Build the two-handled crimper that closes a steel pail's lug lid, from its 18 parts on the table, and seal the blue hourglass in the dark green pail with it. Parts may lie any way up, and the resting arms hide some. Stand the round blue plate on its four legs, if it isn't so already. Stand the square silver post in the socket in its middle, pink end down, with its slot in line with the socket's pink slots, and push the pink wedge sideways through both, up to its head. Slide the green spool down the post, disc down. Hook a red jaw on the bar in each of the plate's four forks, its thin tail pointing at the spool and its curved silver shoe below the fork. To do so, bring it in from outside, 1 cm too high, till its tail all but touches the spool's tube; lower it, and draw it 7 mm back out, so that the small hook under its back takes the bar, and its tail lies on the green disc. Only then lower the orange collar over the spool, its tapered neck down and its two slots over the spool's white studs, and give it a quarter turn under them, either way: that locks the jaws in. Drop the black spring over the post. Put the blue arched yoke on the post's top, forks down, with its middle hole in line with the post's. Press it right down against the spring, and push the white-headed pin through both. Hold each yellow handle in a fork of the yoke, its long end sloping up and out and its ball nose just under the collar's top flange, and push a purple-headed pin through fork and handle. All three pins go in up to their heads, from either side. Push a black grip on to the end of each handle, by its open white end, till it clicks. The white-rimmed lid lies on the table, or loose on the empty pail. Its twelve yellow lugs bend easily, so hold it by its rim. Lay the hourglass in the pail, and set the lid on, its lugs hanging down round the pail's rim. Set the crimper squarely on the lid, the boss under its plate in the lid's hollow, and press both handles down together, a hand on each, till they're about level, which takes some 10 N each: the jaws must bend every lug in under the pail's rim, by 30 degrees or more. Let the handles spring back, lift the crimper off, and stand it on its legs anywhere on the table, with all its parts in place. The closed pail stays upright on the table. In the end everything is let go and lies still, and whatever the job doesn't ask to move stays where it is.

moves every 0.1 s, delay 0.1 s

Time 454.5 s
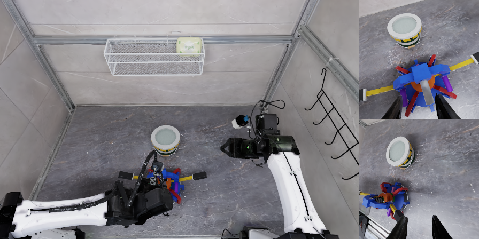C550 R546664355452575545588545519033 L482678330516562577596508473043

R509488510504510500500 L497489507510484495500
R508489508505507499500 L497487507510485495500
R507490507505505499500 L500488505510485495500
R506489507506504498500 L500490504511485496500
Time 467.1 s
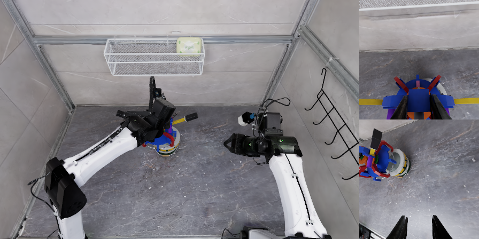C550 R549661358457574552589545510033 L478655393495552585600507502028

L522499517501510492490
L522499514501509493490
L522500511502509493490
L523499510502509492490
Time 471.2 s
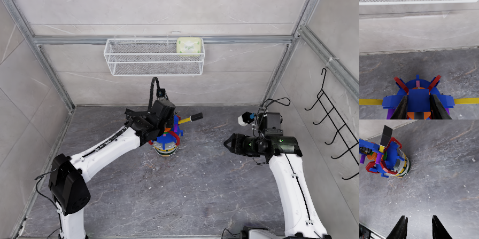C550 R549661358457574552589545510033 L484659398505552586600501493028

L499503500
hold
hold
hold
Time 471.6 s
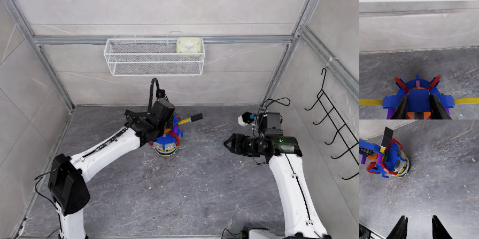C550 R549661358457574552589545510033 L484660398505552585600500494028

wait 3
L500501497502500500490
L500502494504500500490
L501502491505500500490
L501501492506499500490
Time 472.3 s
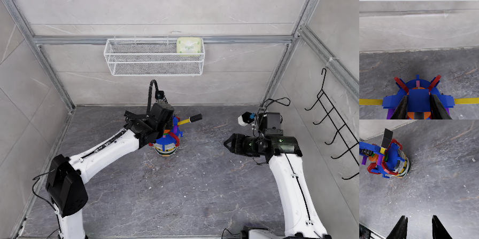C550 R549661358457574552589545510033 L482661397505551586600500494028

L505499492507500500490
L506499493507501500490
L505501496505501500490
L504502499504500501490
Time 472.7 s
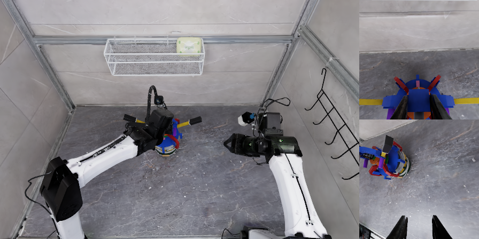C550 R549661358457574552589545510033 L482662394505547588600499495028

L504500501
L504499500
L505500501
L505500502
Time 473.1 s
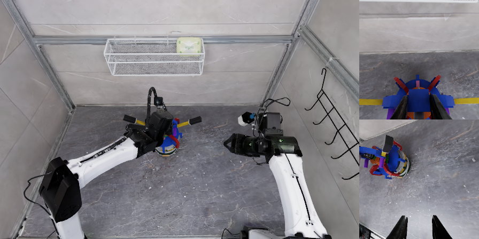C550 R549661358457574552589545510033 L482662394504545589600499496028

L505501504
L505502505
L505502505
L506502504
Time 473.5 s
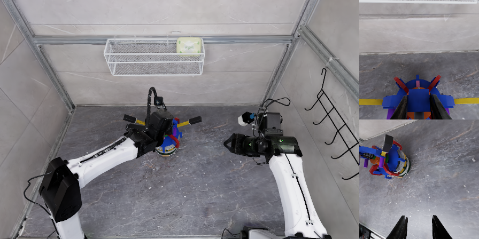C550 R549661358457574552589545510033 L482662394504544590600499496028

L507503506498502501490
L507505508496502501490
L507508510495502501490
L506513512493502501490
L506524511491502503490
L506533509489502504490
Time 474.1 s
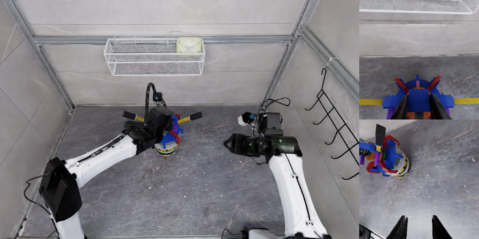C550 R549661358457574552589545510033 L482657396505543590600497496028

L506537507489502504490
L507536504490503503490
L508533503492503502490
L507531503494502502490
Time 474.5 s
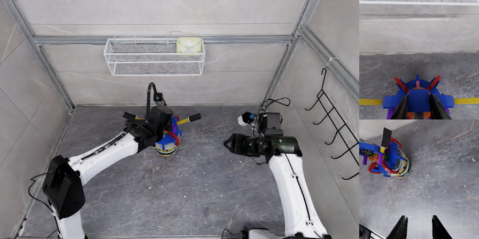C550 R549661358457574552589545510033 L482661397504547588600499496028

L507530503494502502490
L506530504494502502490
L507530503494502502490
L507530503494502502490
L506530504494502502490
L506530504494502502490
L506527503495501502490
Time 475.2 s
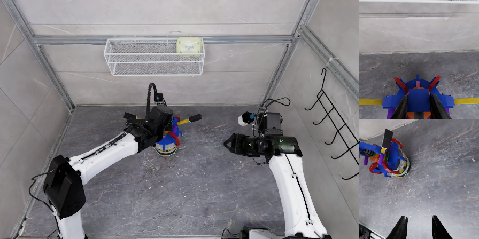C550 R549661358457574552589545510033 L482662397505547588600498495028

L504521501495501502490
L501511500497500501490
L499501499
L499501498
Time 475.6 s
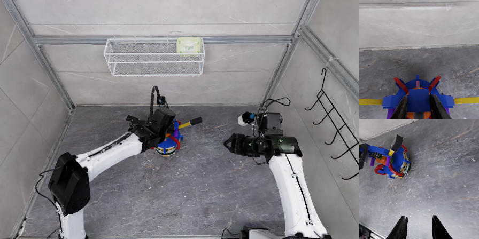C550 R549661358457574552589545510033 L484668398505551586600499495028

L499501498
L499501498
L499501498
L499501498
L499501498
L499501499
L499501499
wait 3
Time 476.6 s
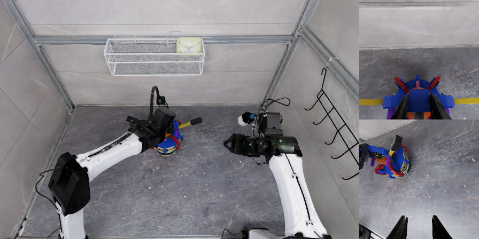C550 R549661358457574552589545510033 L484668398505551586600499495028

hold
hold
hold
R491499511500498496500 L499501499500501501514
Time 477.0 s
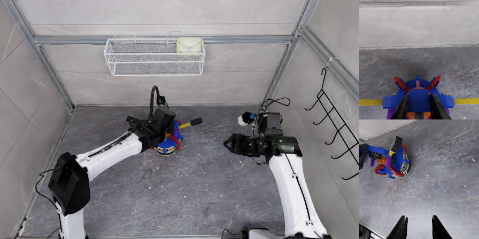C550 R549661358457574552589545510033 L484668398505551586600499495028

R482498523500496491500 L500501499500501501513
R475496534501494487500 L499502499500501501510
R485496529502497489500 L497512496497501504500
R488496529502499488500 L496515486495501506500
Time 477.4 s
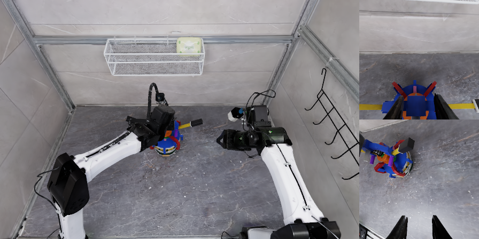C550 R542661363458577548591539516033 L485663399507547588600495495040

R487495531502499487500 L496513478494501506500
R480494537502497485500 L496508470494501506500
R486499526501498488500 L497507474495501505500
R489501523500499487500 L497506473494501505500
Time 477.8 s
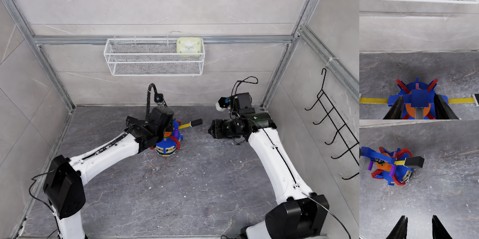C550 R534659373464580548593529522033 L483661395506547588600496495040

R487500525499498486500 L495510473493501505500
R480497534500496484500 L493512469491501506500
R485502523499496487500 L494515474492501506500
R489505520498497486500 L486519486488504507491
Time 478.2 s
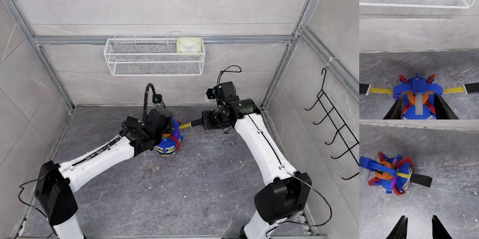C550 R527657383470582548595519526033 L483656389507547588600496494040

R489504521498496484500 L476526498484505508491
R482500531500495482500 L470530504479508509495
R486505521499495486500 L478525503483507508500
R492522513497496486466 L480522502481510507489
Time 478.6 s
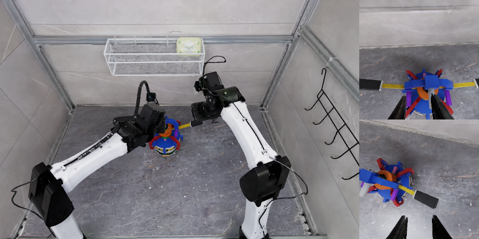C550 R520656392476584549595509531033 L474657391506555583600499494032

R497534510496498486466 L479527502478513509489
R496531513498498488487 L481528501478514508494
R496524511499498491500 L475535506475513510489
R498512508500499494500 L479544503473514510489
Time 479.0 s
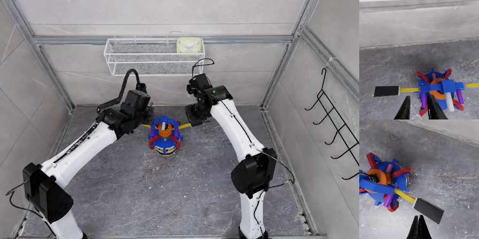C550 R517664394484588544594500534000 L465653395509563577599500488019

R501503506502500496500 L482546501472514510495
R501502506502500497500 L489544494476512508500
R501502505501500497500 L492540492478511507490
R501502505 L495536492480511506490
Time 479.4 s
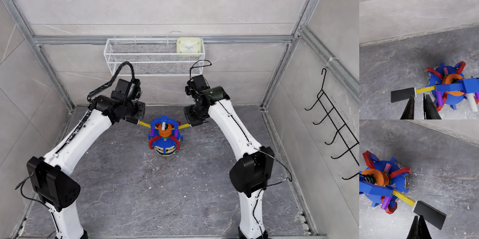C550 R517665395485588544594499534000 L457657399510574567598504481006

R500503504 L494534495481510505500
R500503502 L492534496482508505500
R500503500 L493535494483507505500
L496534493484507504500
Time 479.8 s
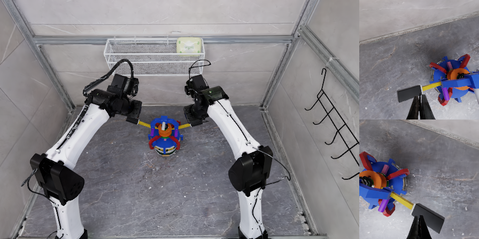C550 R517665396487588545594496534000 L454657400512579560597505475000

L497533494484506504500
L497532495484506503500
L497531496485505503500
L499532493486504503500
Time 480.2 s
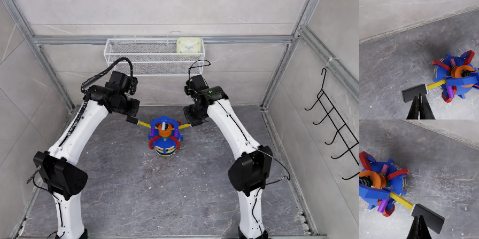C550 R517665396487588545594496534000 L451658401512582556596506472000

L501532491487504502500
L504530491488504502500
L504529493489503502500
L504529493489503502500
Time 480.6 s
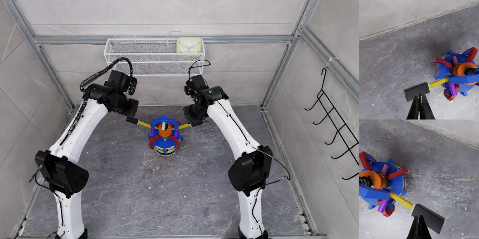C550 R517665396487588545594496534000 L450659401511584554595506471000

L504528494489502501500
L504525495491502501500
L503516496494502500500
L501506497
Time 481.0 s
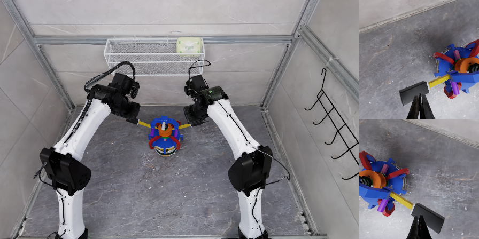C550 R517665396487588545594496534000 L451665400511588547595505469000

L500501498
hold
hold
hold
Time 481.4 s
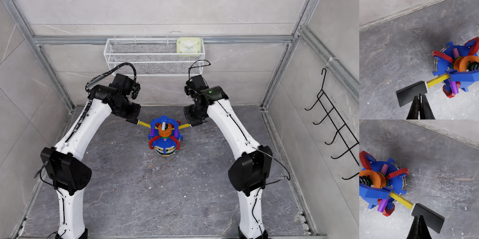C550 R517665396487588545594496534000 L451666399512588545594504467000

hold
L499498500
L499497500
L499496500
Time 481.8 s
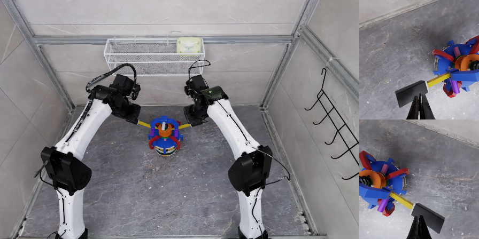C550 R517665396487588545594496534000 L451667399512589544594504467000

L500495501
L500495501
L500495501
R505505500 L496501501
R511511499 L491507502
R514516499 L488511502
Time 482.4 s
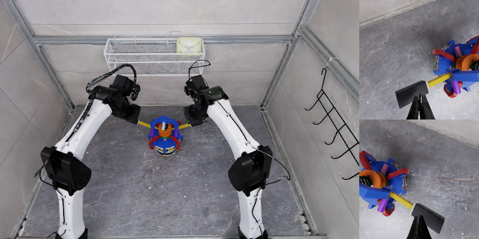C550 R517667396488589544594496534000 L450668399511589544595504468000

R516511499 L489509504
R515498502506500502500 L493506505503500499500
R514494503507499503500 L495506504503500499500
R514497502506500502500 L494507504
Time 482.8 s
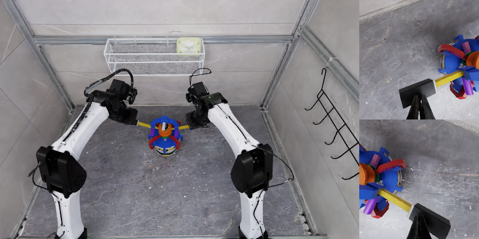C550 R519675395488590541593497536000 L447673399512589543595503468000

R515502502504501501500 L494510503
R515505502503501499500 L494511503
R516508501 L493514503
R516508500501502498500 L493513503
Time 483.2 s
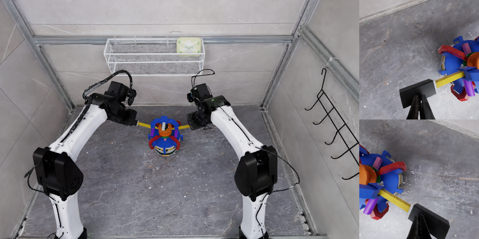C550 R520675396484588544593498537000 L447674399514588546594502467000

R516510499500503498500 L492516503
R517513499499503497500 L491518502498499503500
R518515499498503497500 L490521501497499503500
R519518498498503497500 L490523501497499503500
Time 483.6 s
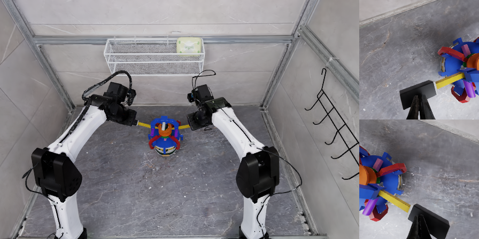C550 R520675396483587547593498538000 L447674399515587548594502466000

R518518498497503497500 L490523501496498503500
R518517497497503496500 L490522500495498504500
R518517497496503496500 L490522500495498504500
R518517497496503495500 L490522500495498504500
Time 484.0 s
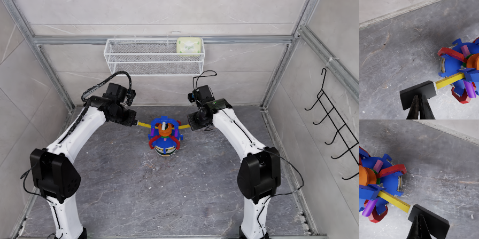C550 R520675396482586548593499538000 L447674400516586549594501466000

R518517496496503495500 L490522500495497504500
R518517496495503495500 L490522499494497504500
R517516496495503496500 L490522498494498504500
R516514496495503496500 L491520498494498504500
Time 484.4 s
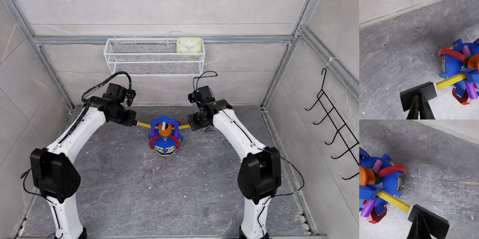C550 R520675397481586548592499538000 L447675400516586549594502466000

R516514495495504495500 L491519498494498504500
R516514495495504495500 L492517498495498504500
R516514495495504495500 L492517498495498504500
R516514495495504495500 L492517498495498504500
R516514495495504495500 L492516498495498504500
R516514495495504495500 L492517498495498504500
R516514495495504495500 L492517498495498504500
R516514495495504495500 L492516498495498504500
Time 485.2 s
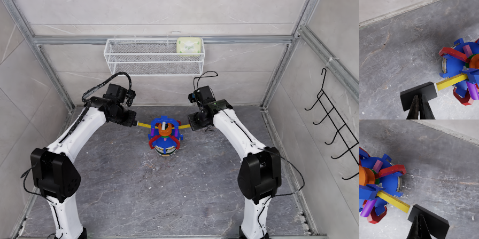C550 R520676397481585548592499538000 L446675400516586549594502466000

R516514495495504495500 L493515498495498504500
R516514495495504495500 L493515498495498504500
R516513495495504495500 L493515498495498504500
R515512495495503495500 L493514497495498504500
R515511495496503495500 L493512497496498503500
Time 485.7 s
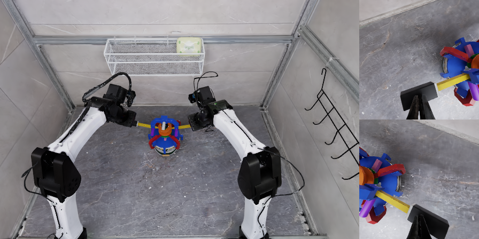C550 R520676397481586548592499538000 L446676400516586548594502466000

R515511495496503495500 L493512497496498503500
R514511495496503495500 L494512497496498503500
R513509496496503495500 L494512497496498503500
R513508496496503495500 L494511497496498503500
